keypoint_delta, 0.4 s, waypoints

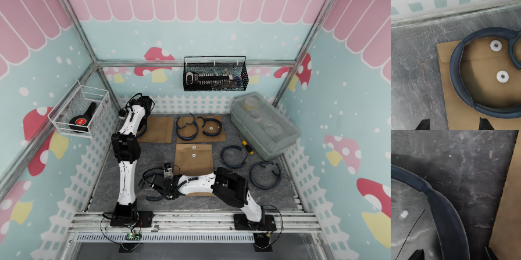R -147 890 330, -27 85 45, 95 17 25, 46. L -371 772 641, -56 82 11, 18 -1 98, 40. Camera 914, 1 78 63, 100 -1 0

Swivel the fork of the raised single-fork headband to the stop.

R500499500505501502497500499 L500501500501500505500500496
